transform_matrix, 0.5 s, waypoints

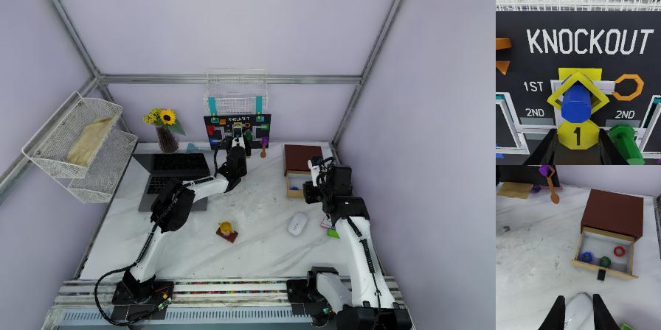R 297 -286 234, 72 14 -67, 19 -98 0, 26. L 564 -26 224, 100 3 4, 3 -100 4, 35. Camera -130 -54 881, 63 -1 -78, -1 -100 1
right matrix: 0.661 0.195 0.724 0.297 0.130 -0.981 0.145 -0.286 0.739 -0.001 -0.674 0.234; gripper: 0.026
left matrix: -0.042 0.032 0.999 0.564 0.039 -0.999 0.033 -0.026 0.998 0.040 0.041 0.224; gripper: 0.035

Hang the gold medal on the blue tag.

right matrix: 0.659 0.196 0.726 0.296 0.133 -0.981 0.145 -0.286 0.740 0.001 -0.673 0.233
left matrix: -0.048 0.027 0.998 0.571 0.044 -0.999 0.029 -0.025 0.998 0.046 0.047 0.224; gripper: 0.000
